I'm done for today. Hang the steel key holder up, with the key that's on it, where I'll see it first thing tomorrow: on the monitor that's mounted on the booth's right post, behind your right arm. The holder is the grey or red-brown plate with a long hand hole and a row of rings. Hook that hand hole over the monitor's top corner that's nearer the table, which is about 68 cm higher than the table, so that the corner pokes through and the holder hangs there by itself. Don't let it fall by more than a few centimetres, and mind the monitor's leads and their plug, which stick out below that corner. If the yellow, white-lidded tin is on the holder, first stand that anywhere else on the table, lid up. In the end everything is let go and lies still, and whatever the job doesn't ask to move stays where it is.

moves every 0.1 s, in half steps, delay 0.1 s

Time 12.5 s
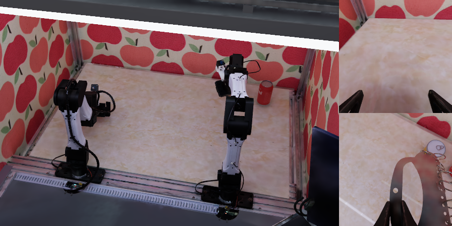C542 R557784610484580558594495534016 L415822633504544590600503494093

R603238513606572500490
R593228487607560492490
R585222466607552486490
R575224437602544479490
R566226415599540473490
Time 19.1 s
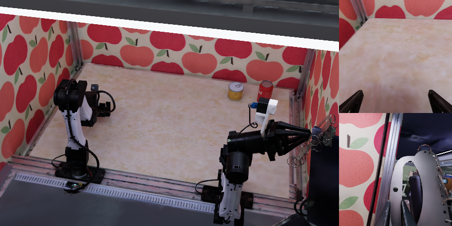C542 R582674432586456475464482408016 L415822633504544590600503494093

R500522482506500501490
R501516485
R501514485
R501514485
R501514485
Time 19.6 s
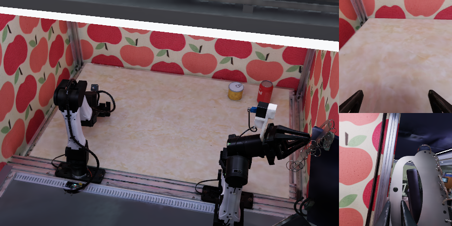C542 R582676431586456475464483408016 L415822633504544590600503494093

R501512487
R502510489
R503506493
hold
hold
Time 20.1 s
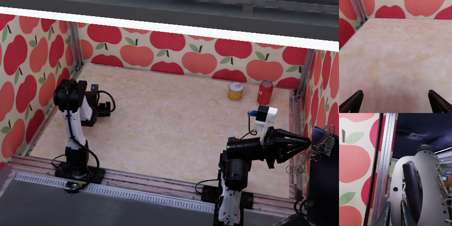C542 R582678429586457474464484408016 L415822633504544590600503494093

hold
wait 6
R500498500500498500514
R500498500500500500514
R500498500498500500512
hold
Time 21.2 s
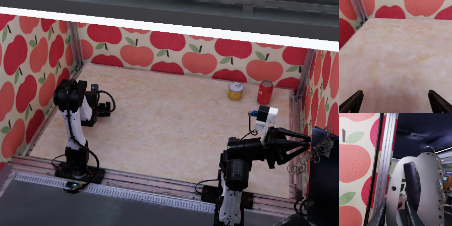C542 R582678429586457474465484408029 L415822633504544590600503494093

hold
hold
R494500501
R491500504498504500500
R477502509495510503500
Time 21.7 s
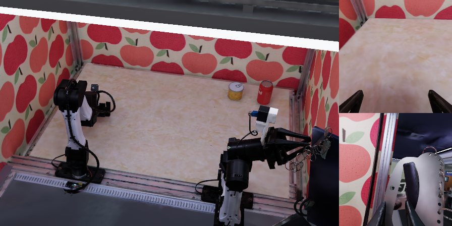C542 R582678429587457475465483408029 L415822633504544590600503494093

R468506513493514506500
R453510520488522509500
R448516525486526511500
R448522525486528513500
R448526523487528515500
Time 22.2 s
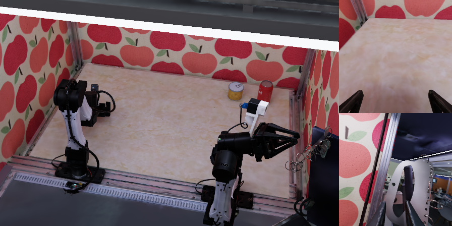C542 R575678434584457467454475415029 L415822633504544590600503494093

R460524512492522512500
R471522506496516511500
R485518499501508506500
R493514495505504503500
R494512493
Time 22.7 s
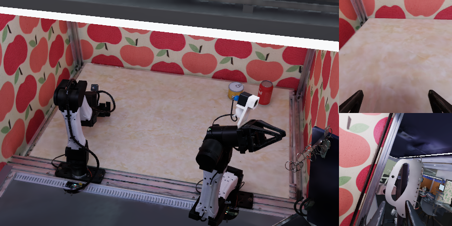C542 R568680438582459460445465424029 L415822633504544590600503494093

R494510489506500501500
R493510485506500501500
R493510485508500500500
R493508487506500501500
R494504491506500499500
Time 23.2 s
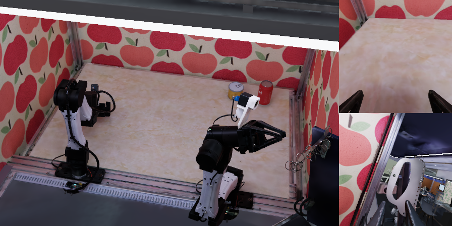C542 R568681438582460460446464424029 L415822633504544590600503494093

R495502495
hold
hold
hold
hold
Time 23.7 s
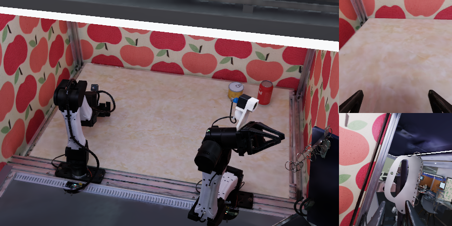C542 R568681437582461459445467423029 L415822633504544590600503494093

hold
hold
hold
hold
hold
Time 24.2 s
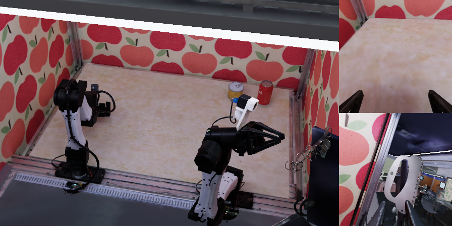C542 R568681437582461459445467423029 L415822633504544590600503494093

hold
hold
hold
hold
hold
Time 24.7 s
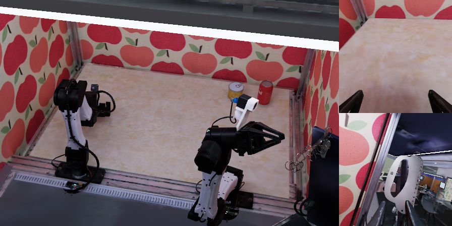C542 R568681437582461459445467423029 L415822633504544590600503494093

done
